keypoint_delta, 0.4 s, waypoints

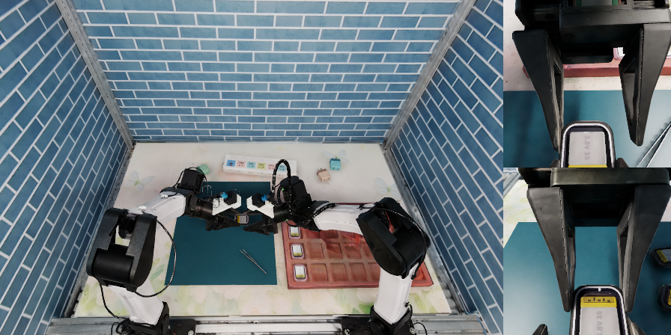R 0 777 420, -92 38 -4, -4 1 100, 52. L -37 774 426, 86 51 2, 2 0 -100, 36. Camera 881, 1 77 64, 100 -2 0

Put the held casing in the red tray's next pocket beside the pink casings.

R497498503498500513502498503 L500500500500500507500500493
